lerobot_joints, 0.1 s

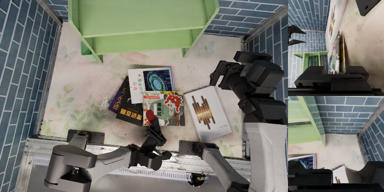R joints 0 73 70 -41 0 0, 336 -305 212, 73 0 -69, 0 -100 0, 73. L joints -95 106 44 23 -54 52, 128 -62 62, 77 -52 -37, -34 15 -93, 18. Camera 144 1 756, 15 1 -99, 9 -100 0
{"right_j1.pos": -0.1, "right_j2.pos": 72.8, "right_j3.pos": 70.4, "right_j4.pos": -41.0, "right_j5.pos": 0.0, "right_j6.pos": 0.0, "right_grip.pos": 98, "left_j1.pos": -94.7, "left_j2.pos": 105.7, "left_j3.pos": 43.5, "left_j4.pos": 22.8, "left_j5.pos": -54.5, "left_j6.pos": 52.3, "left_grip.pos": 25}

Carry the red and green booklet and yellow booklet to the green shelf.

{"right_j1.pos": -0.1, "right_j2.pos": 72.8, "right_j3.pos": 70.4, "right_j4.pos": -41.0, "right_j5.pos": 0.0, "right_j6.pos": 0.0, "right_grip.pos": 98, "left_j1.pos": -92.6, "left_j2.pos": 102.6, "left_j3.pos": 48.5, "left_j4.pos": 11.1, "left_j5.pos": -47.0, "left_j6.pos": 39.4, "left_grip.pos": 39}
